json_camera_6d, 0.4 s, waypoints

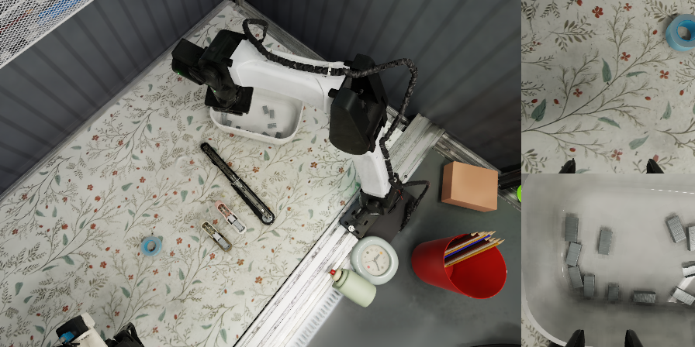R -69 -171 722, 2 6 100, 98 19 -3, 23. L -281 327 561, -30 -14 94, 80 -58 17, 47. Camera 760, 0 -27 -96
{"right": {"position": [-0.069, -0.171, 0.722], "rotation": [0.194, -0.979, 0.057, 0.981, 0.193, -0.031], "gripper": 0.023}, "left": {"position": [-0.281, 0.327, 0.561], "rotation": [-0.521, -0.805, -0.283, 0.799, -0.577, 0.170], "gripper": 0.047}}

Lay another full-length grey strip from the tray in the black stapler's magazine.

{"right": {"position": [-0.067, -0.201, 0.749], "rotation": [0.338, -0.937, 0.088, 0.940, 0.331, -0.087], "gripper": 0.024}, "left": {"position": [-0.280, 0.327, 0.562], "rotation": [-0.519, -0.807, -0.283, 0.801, -0.575, 0.170], "gripper": 0.048}}
